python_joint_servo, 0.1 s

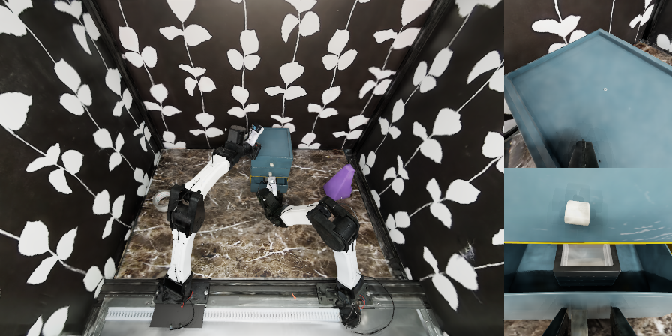R joints 44 119 61 22 42 24, 429 -47 53, 89 -7 -45, -6 -100 3, 36. L joints -22 122 111 -16 16 10, 554 18 235, 66 -59 -46, -67 -74 0, 0. Camera -113 52 907, 62 -1 -78, 0 -100 1
right.servo_j([0.769, 2.073, 1.058, 0.380, 0.726, 0.417])
right.gripper.move(0.036)
left.servo_j([-0.385, 2.138, 1.937, -0.288, 0.277, 0.174])
left.gripper.move(0.000)

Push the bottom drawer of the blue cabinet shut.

right.servo_j([0.716, 2.171, 1.170, 0.466, 0.675, 0.332])
left.servo_j([-0.381, 2.149, 1.925, -0.357, 0.273, 0.169])
